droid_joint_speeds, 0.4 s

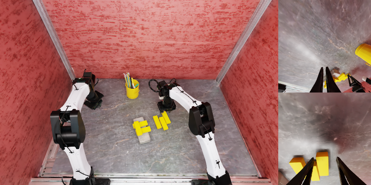R joints 24 141 123 -71 1 8, 436 -115 27, 1 -3 -100, 28 -96 4, 51. L joints 3 112 98 -68 7 -53, 404 306 129, 13 -11 -99, 82 -55 17, 4. Camera -103 68 888, 63 -1 -78, 1 -100 1

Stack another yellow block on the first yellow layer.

[0.00, 0.02, -0.01, 0.02, 0.00, 0.00, 0.42, 0.00, 0.00, 0.00, 0.00, 0.00, 0.00, 0.96]
